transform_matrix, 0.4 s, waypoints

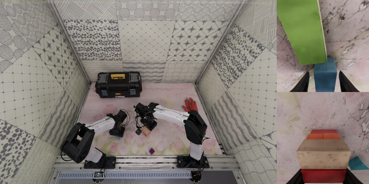R 220 -17 87, 2 -1 -100, 71 70 0, 59. L 180 204 24, 0 0 -100, -22 -98 0, 51. Camera -117 61 903, 63 -1 -78, -1 -100 1
right matrix: -0.699 0.715 0.016 0.220 0.714 0.700 -0.012 -0.017 -0.020 0.003 -1.000 0.087; gripper: 0.059
left matrix: 0.976 -0.217 -0.002 0.180 -0.217 -0.976 -0.003 0.204 -0.001 0.003 -1.000 0.024; gripper: 0.051

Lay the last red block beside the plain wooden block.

right matrix: -0.698 0.716 0.017 0.221 0.716 0.698 -0.011 -0.017 -0.019 0.005 -1.000 0.087; gripper: 0.082
left matrix: 0.977 -0.215 -0.001 0.180 -0.215 -0.977 -0.006 0.204 0.000 0.006 -1.000 0.024; gripper: 0.020
